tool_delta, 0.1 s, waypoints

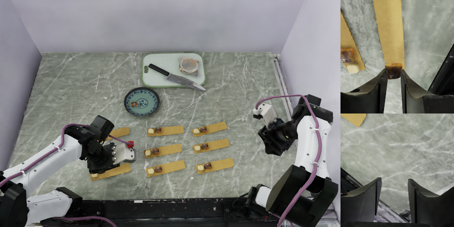R 366 826 377, -30 92 24, 65 1 76, 40. L -216 902 318, 23 97 2, 19 -3 -98, 21. Camera 955, 2 85 52, 100 -3 0

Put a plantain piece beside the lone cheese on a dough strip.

R500500500500500500499 L501498509503500499498
